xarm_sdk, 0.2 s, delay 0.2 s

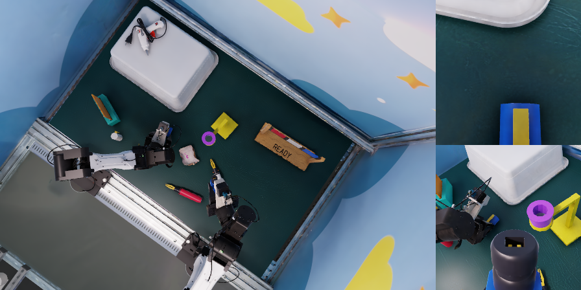R 265 -164 325, 44 75 -50, 78 -59 -20, 26. L 299 125 29, 63 18 -75, 24 -97 -4, 48. Camera 313 -144 1471, 6 4 -100, 58 -81 0
right.set_servo_cartesian([264.6, -164.3, 325.3, -158.0, -57.2, 34.0])
right.set_gripper_position(243)
left.set_servo_cartesian([298.7, 125.2, 28.9, -177.3, -41.0, 12.1])
left.set_gripper_position(448)

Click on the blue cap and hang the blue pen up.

right.set_servo_cartesian([265.0, -164.2, 325.5, -157.9, -57.2, 34.0])
right.set_gripper_position(0)
left.set_servo_cartesian([311.5, 121.3, 13.2, -178.8, -40.8, 11.7])
left.set_gripper_position(440)
